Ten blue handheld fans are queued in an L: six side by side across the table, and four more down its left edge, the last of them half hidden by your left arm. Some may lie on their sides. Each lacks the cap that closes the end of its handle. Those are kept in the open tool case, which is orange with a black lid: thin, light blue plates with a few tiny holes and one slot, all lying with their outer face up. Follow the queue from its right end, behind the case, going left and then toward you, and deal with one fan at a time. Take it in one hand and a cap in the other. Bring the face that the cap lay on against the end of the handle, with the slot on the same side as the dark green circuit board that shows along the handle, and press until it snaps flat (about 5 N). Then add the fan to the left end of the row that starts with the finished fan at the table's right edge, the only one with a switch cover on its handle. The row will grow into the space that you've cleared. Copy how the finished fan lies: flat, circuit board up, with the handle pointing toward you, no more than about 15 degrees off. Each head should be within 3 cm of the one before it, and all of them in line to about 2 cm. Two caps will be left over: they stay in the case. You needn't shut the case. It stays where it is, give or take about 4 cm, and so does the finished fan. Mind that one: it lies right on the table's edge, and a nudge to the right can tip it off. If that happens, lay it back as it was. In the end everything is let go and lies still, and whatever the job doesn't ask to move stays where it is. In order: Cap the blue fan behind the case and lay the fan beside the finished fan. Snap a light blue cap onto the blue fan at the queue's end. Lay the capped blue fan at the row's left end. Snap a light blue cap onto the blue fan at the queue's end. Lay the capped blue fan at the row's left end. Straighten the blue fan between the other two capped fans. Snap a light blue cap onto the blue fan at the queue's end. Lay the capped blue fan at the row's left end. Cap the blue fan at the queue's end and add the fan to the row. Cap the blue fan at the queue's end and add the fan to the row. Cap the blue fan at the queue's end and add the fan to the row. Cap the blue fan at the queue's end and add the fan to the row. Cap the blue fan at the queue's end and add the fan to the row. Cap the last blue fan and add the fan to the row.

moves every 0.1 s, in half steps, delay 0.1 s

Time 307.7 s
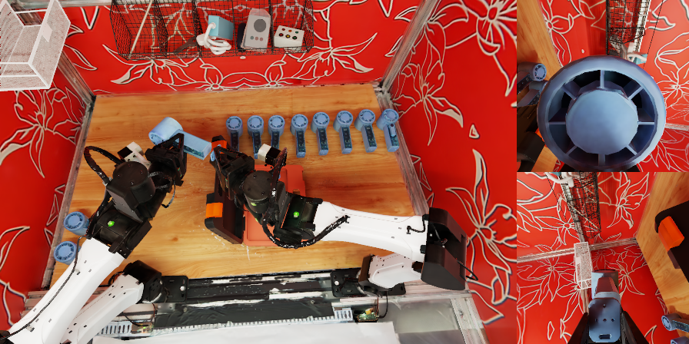C562 R473644342439511579496598483027 L452646352527515595502401515030

R486502499500496502504
R486502499
R488504499
R488504499498496500490
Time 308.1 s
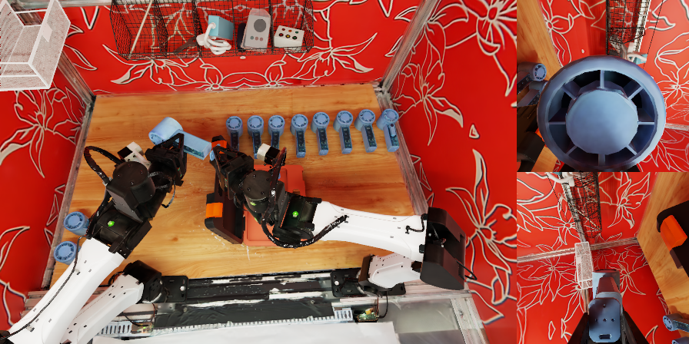C562 R473644342439511578495598483027 L452646352527515595502401515030

R490504499
R492502499498498500504
R496502500
R500504500500500500490
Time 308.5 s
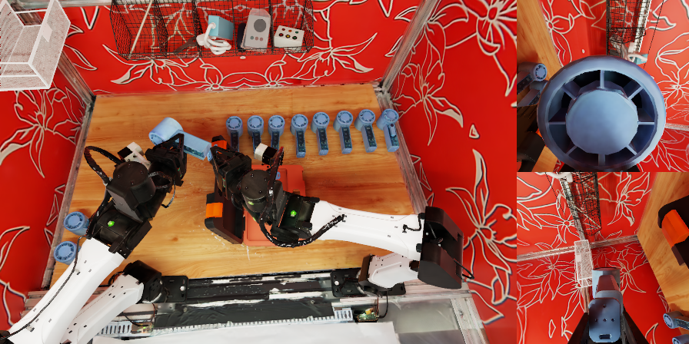C562 R472644342438511577495598483027 L452647352527515595502401515030

hold
R500504500500500498504
hold
R502504500500502498490
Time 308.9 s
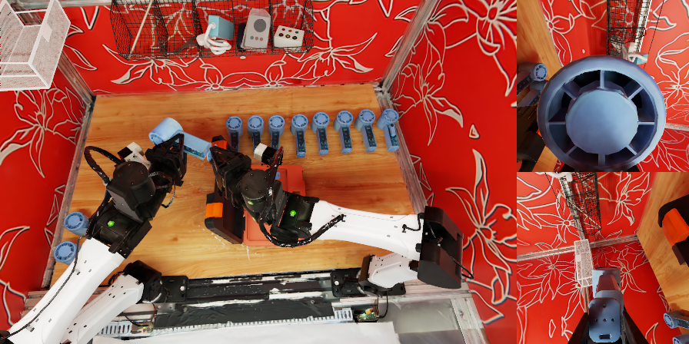C562 R471644342438511577495598482027 L452647352527515595502401515030

hold
R502504500500500498504
hold
R502504500500502498490
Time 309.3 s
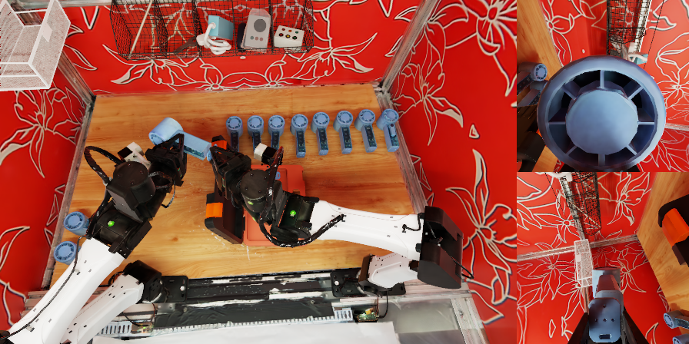C562 R471644342438511577495598482027 L452647352527515595502401515030

R498500502
R494498506500502500504
R491496507
R487494509500502500490
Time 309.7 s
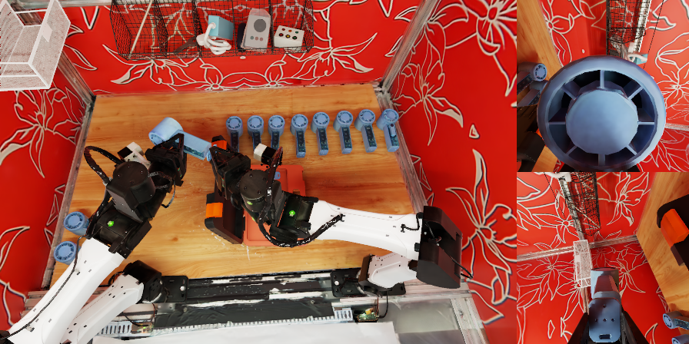C562 R471645342438511577496598482027 L452646352527515595502401515030

R489490509
R489490511502502502504
R481494513
R473498514502500502490
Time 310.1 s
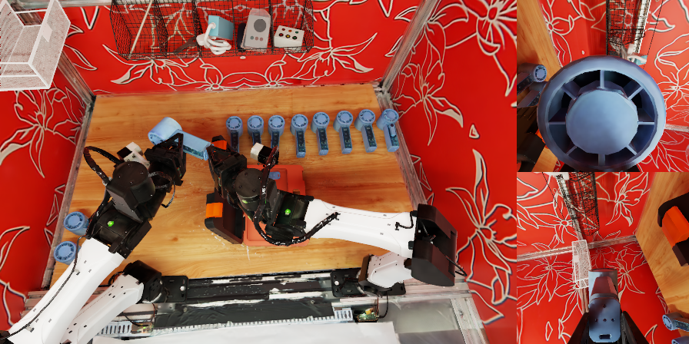C562 R469645343438512578496598482027 L451646352526515595502401515030

R465498517 L506500498
R463496517502498502504 L514498497500508500490
R460496519 L520498496500512500490
R456496519500496502490 L529498494500516498490
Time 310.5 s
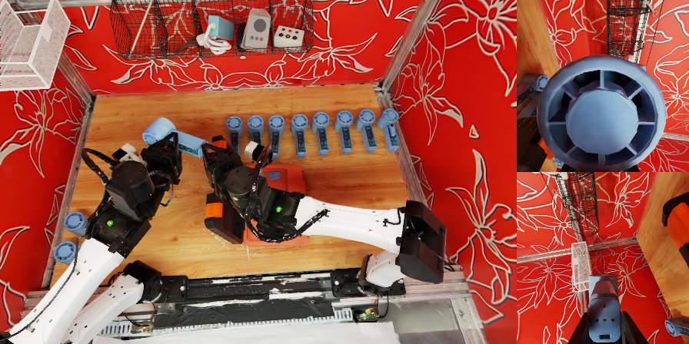C562 R466646345440512579496598483027 L448647353519516597502401516030

R456498519500492504490 L533496493500518498490
R452498518502486504504 L541496491500522498490
R461498513502486506500 L549496488500526498490
R467496507502486506500 L555496486500532496490
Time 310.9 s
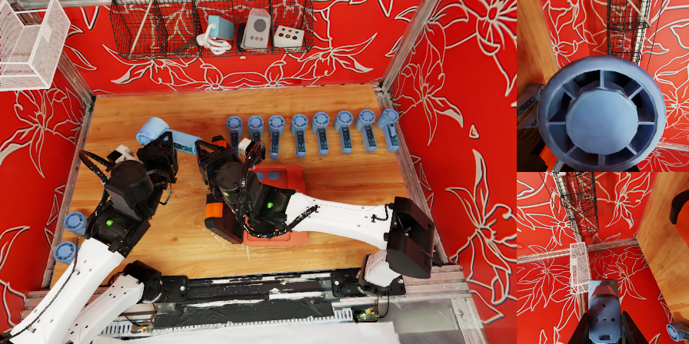C562 R462646348440512579497598482027 L444647354512516598502401516030

R472496504502488506490 L561494485500534496490
R474496504502490506490 L563494485500536496490
R474496504502490506504 L563494485500536496490
R474496504502490506500 L563494485500536496490
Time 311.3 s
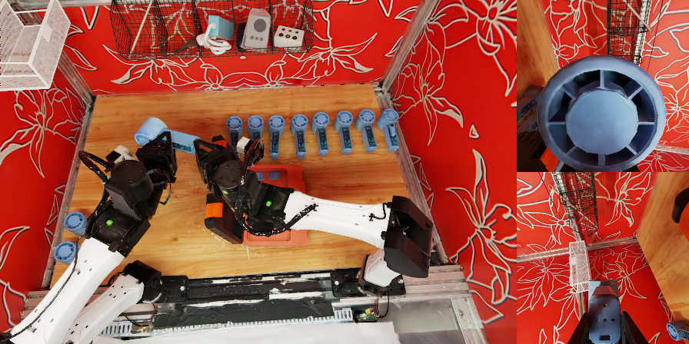C562 R461646348439512578497598482027 L443647354511516598502401516030

R488494497502494504490 L565494485500536496490
R499492492500498504490 L565494485500536496490
R501492492500498504504 L565494485500536496490
R509492489 L565494485500536496490
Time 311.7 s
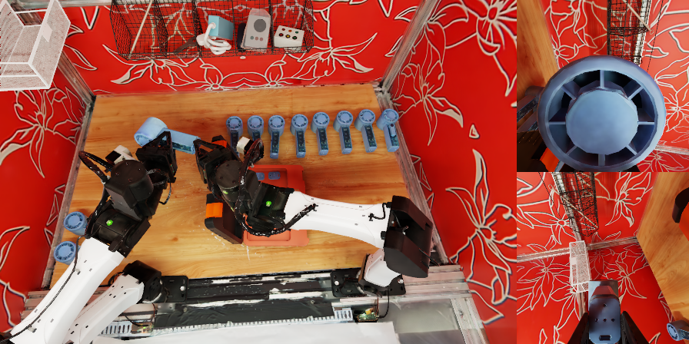C562 R461646348439512578497598482027 L443647354511516598502401516030

R515492487500498504490 L563494485500536496490
R519492485 L561496485500534496490
R517492485500498504504 L555496486500532496490
R517492487 L549496488500528498490
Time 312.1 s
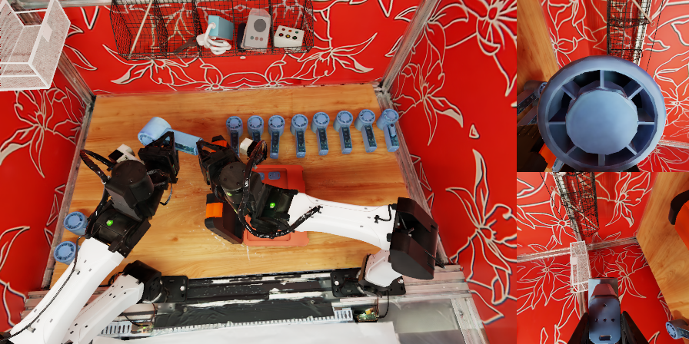C562 R463646347439512579497598482027 L446647353515516598502401516030

R515492487500498504490 L541498489500524498490
R513494489 L535498491500520498490
R511494491500496504504 L529500492500518498490
R509494493 L525500494500514498490
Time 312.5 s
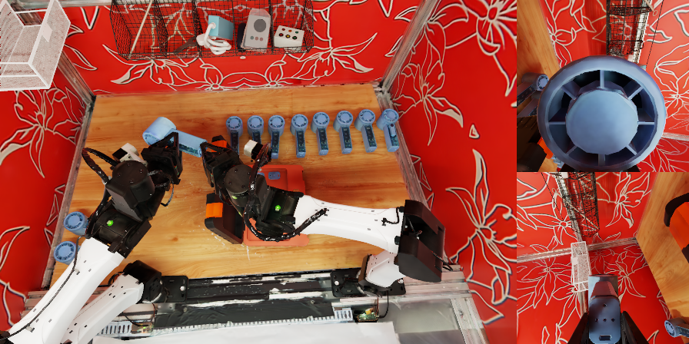C562 R466645345440512579497598483027 L448647353520516597502401516030

R504494494500498504490 L520500496500514498490
R502494496 L518500495500510500490
R502494498500498504504 L516500495500510500490
R500494498 L516500495500510500490
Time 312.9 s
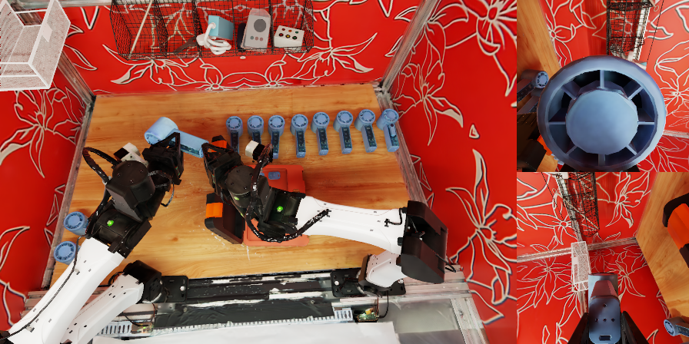C562 R466645345439512579497598483027 L449646352522516596502401516030

R500494498500498504490 L516500495500510500490
R500494498 L516500495500510500490
R500494498500498504504 L516500495500510500490
R500494498 L516500495500510500490
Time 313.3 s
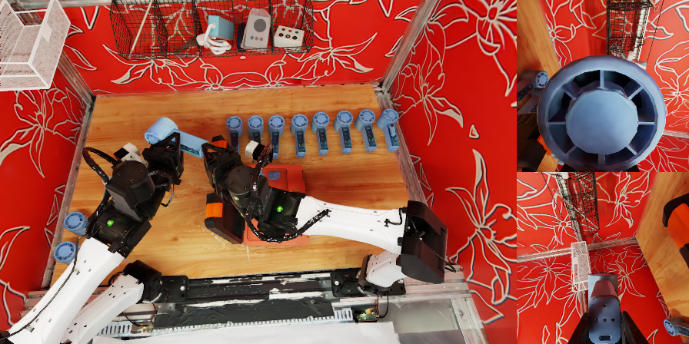C562 R466645345439512579497598483027 L449646352522516596502401516030

R500494498500496504490 L516500495500510500490
R500494498 L516500495500510500490
R500494498500498504504 L516500495500510500490
R500494498 L516500495500510500490
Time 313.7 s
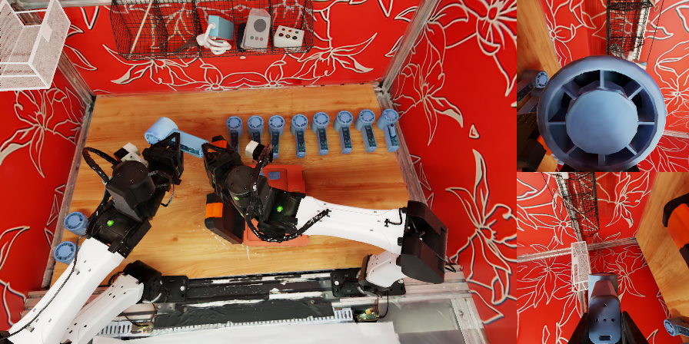C562 R466645345439512579497598483027 L449646352522516596502401516030

R500494498500498504516 L516500495500510500490
R500494498500498504516 L516500495500510500490
R500494498500496504511 L514500497500510500490
R500492498500496506500 L514508495498510502490
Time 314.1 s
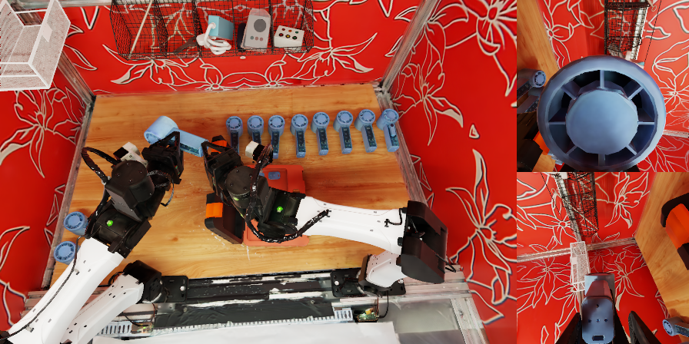C562 R466646345440513579498598482042 L449645352522514596501401515030

R500492498500498506500 L514508495498510502490
R500492498500498506500 L514508495498510502490
R515492487 L508508503498512502490
R530492476500498504500 L503508510500514502490
R546506476501494488500 L490520527493512513490
R554520480500490474500 L464530545490502525490
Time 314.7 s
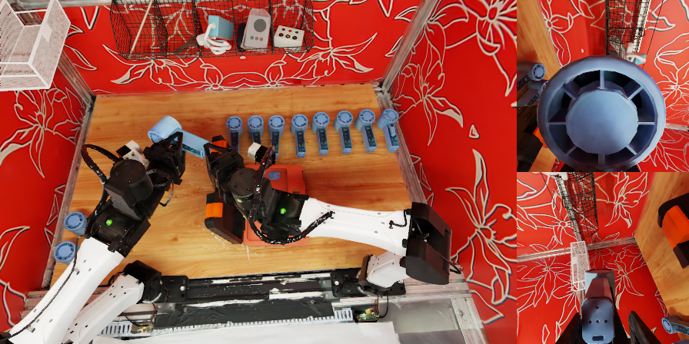C562 R469646343439513578498598482042 L453646352532515594502401515030

R552536496499488458500 L439536565487488537490
R550550508498486448500 L430544571482482547490
R545564518497484442507 L434552571478482552490
R543570517495482439507 L428550571478482554490
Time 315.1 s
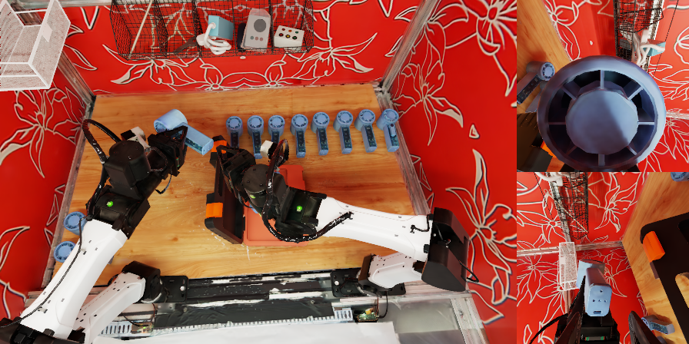C562 R476650344440523576514597482043 L452649360537526589516404521030

R541560517493480441500 L422550572478482556490
R539550517490480443500 L418558574475482558490
R537544517490478447500 L418564572475484560490
R535554517486478445500 L418566570473486560490
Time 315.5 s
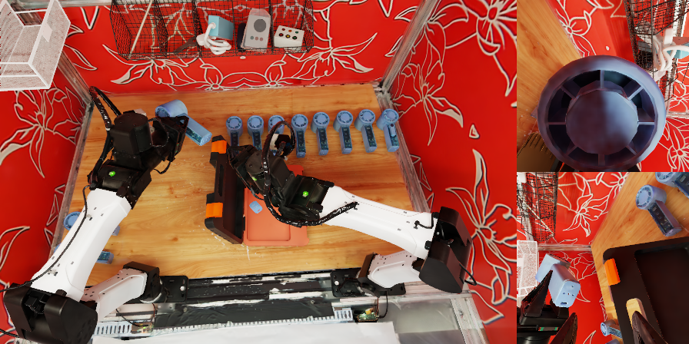C562 R483659350445542572541589480048 L450653370534541585537411528030

R537570515482476442500 L417568566473490560490
R537576513478476442500 L417570564473492560490
R539572509478474446500 L419574560473494560490
R540568507476474448500 L421580556471496560490
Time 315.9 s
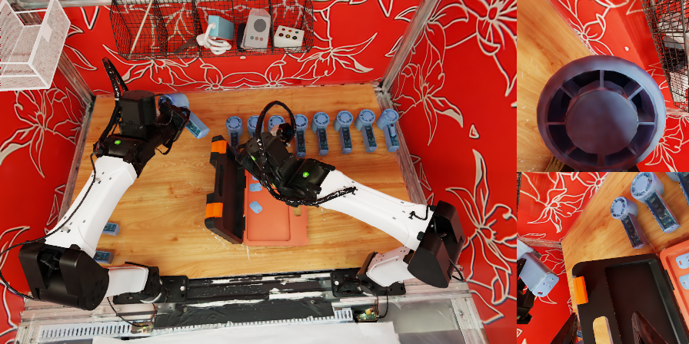C562 R489667355453561564564573477048 L448659381529556578557424532030

R540568505474472450500 L422582550471498560490
R540566503472472450500 L422584548471500560490
R542566501470472451500 L425588540469502558490
R544566497470470453500 L427590536469504558490
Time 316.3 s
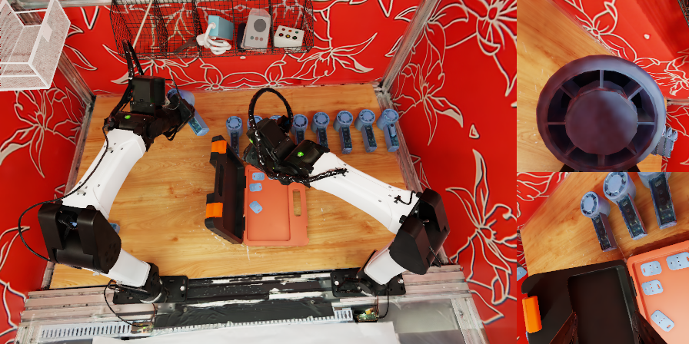C562 R494676359463578551581554477048 L448667390527568568574440531030

R544568497467470455500 L432594529470508556490
R546568496465468457500 L436596523470510556490
R544568495463468459500 L443596516470512556490
R545566491463466461500 L447598512470514556490
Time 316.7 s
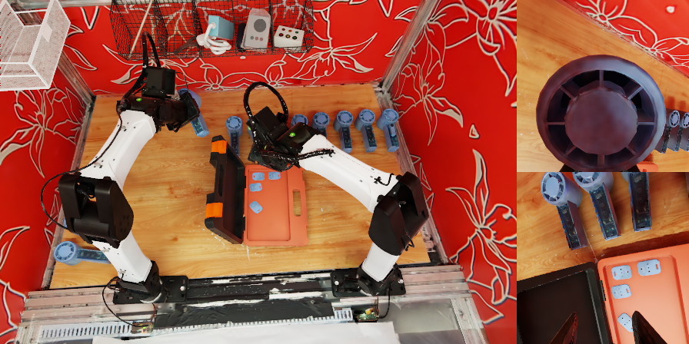C562 R500686362475590536593533481048 L449677396525578557586455524030

R545568489461466461500 L456600505470516554490
R547568488461466463500 L460602501470518554490
R541570491464470469500 L458598499474514548490
R535564493470474476500 L456590499478508544490
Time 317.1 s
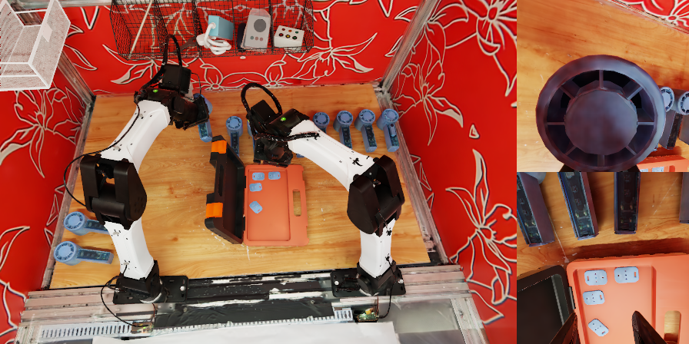C562 R505696365488598518599514491048 L455687398524586545594468512030

R527554492475478480500 L450578498483502541490
R521542494479482486500 L446566502487498539490
R516532495483486489500 L442558503489496537490
R515522493487490491500 L434550503491492535490
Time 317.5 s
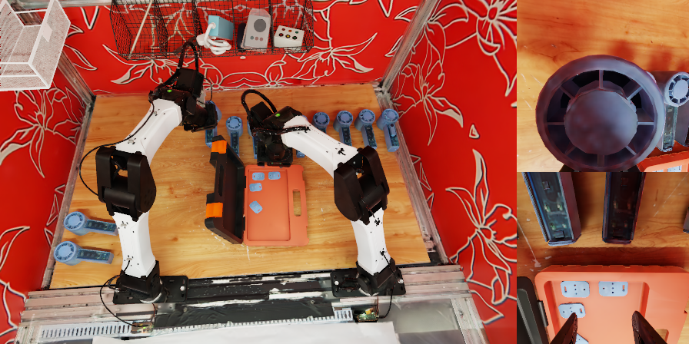C562 R508705367495600508600505500048 L459695398523590538596474503030

R513520489489494493500 L430548501491488533490
R511518483489496493500 L426548498492486531490
R511522483489498493500 L426552496490484531490
R512526481489500493500 L426556496490484531490
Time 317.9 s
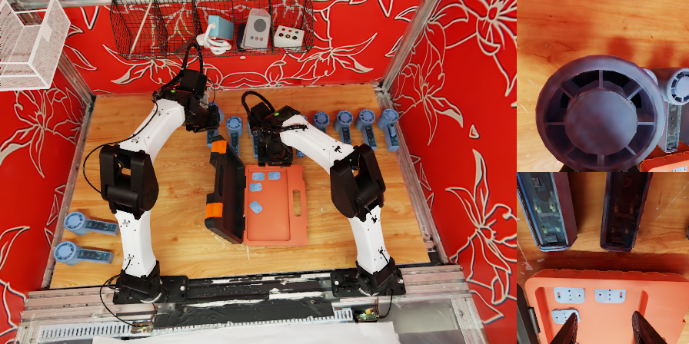C562 R509708367497600506600503503048 L460696398523590536597475500030

R514528481489500493500 L426562494490484531490
R514528481489500493500 L426562494490484531490
R514526481489500493500 L426558494490484531490
R514524481488500495500 L426554496490484531490
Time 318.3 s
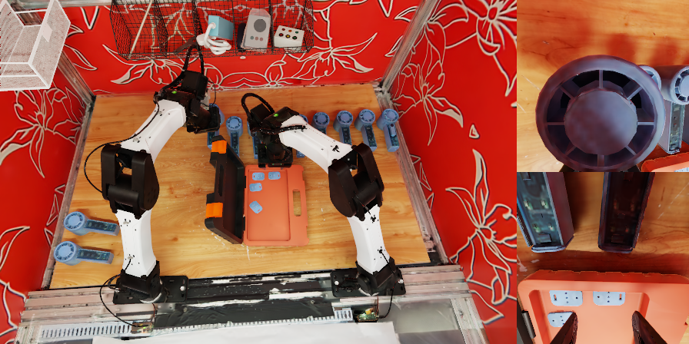C562 R509709367498600505600502503048 L460698398523591535597476500030

R514520481490500495500 L424550496492484531490
R514516481490500495500 L424548498492484531490
R511514483490500495500 L424546498492484531490
R511512483490500495500 L424546498492484531490
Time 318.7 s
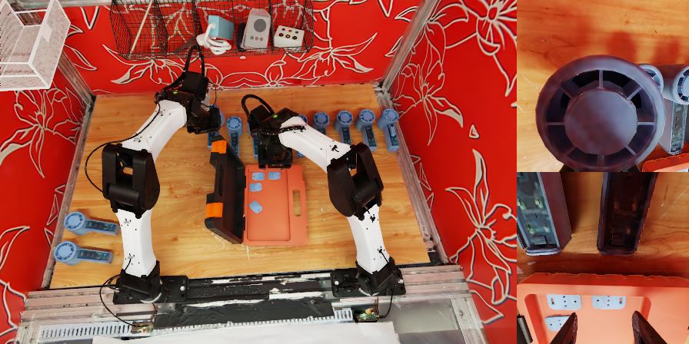C562 R509710367498600504600502503048 L460699398522591535597476500030

R511512483490500495500 L430542497492486529490
R511510485492500495500 L438532495494486526490
R507508489494500496500 L448516498498488522490
R504502494 L464504501501492516490
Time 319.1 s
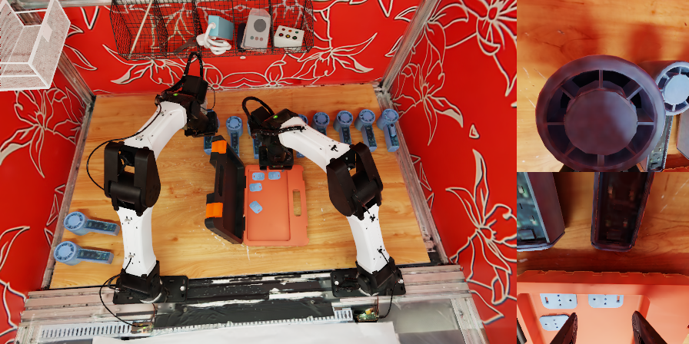C562 R510712366499600501600501503048 L455704397514594532599483504030

L480498502503496510490
L488496503502498506490
R498498502 L494496502
R498498502 L498494502
